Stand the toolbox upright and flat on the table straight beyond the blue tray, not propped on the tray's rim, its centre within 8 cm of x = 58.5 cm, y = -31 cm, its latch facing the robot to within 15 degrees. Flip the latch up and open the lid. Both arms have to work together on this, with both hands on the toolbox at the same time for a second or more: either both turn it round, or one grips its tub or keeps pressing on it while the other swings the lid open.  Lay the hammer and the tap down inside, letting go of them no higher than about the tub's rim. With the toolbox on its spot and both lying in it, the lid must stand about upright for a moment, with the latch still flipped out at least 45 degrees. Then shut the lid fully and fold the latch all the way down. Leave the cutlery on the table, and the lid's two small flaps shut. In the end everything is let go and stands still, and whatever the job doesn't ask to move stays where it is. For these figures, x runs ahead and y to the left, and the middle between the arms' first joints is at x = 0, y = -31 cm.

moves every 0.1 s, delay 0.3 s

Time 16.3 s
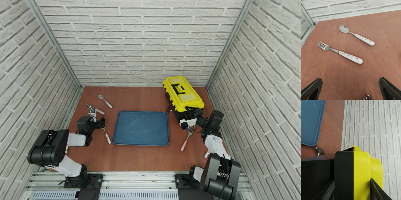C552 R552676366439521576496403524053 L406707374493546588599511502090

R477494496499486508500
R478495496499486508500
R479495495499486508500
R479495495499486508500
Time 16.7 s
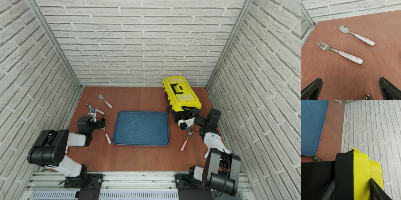C552 R548676367432519571497403524053 L406707374493546588599511502090

R479495495499487508500
R482495495498489507500
R486495494498491506500
R488495494498492506500
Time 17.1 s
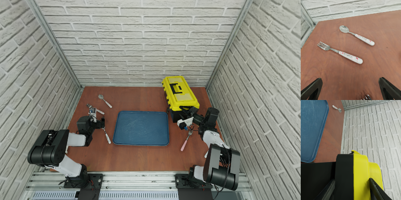C552 R545676367427517566498403523053 L406707374493546588599511502090

R489495494498492506500
R489495494498492506500
R489495494498493506500
R490495494497493505500
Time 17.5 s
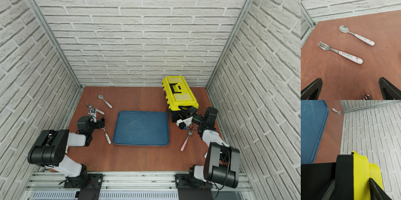C552 R544676367425516565498403523053 L406707374493546588599511502090

R492496494497494504500
R494497494498495503500
R496499496498497502500
R498501497
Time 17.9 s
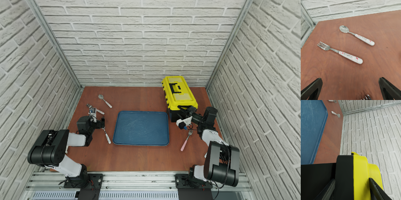C552 R542674367422514561500403523053 L406707374493546588599511502090

R499501498
R500502499
R500502500
hold
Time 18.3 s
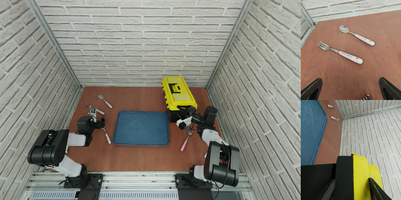C552 R541674366420513559501403523053 L406707374493546588599511502090

R486502504499508499490
R472502507499514497490
R471503508499517497490
R474502514499522498490
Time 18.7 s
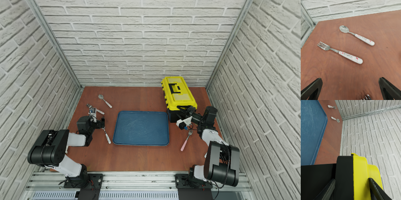C552 R538674366421514560500403524053 L406707374493546588599511502090

R479504523500529498490
R487506525500528498490
R491507529501531498490
R494507535501534498490
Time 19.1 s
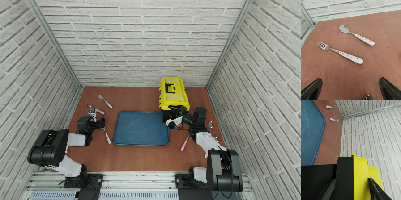C552 R522673367427516566502403526053 L406707374493546588599511502090

R498508536501533497490
R501507542501536496490
R503506546500538497490
R508507544500537496490
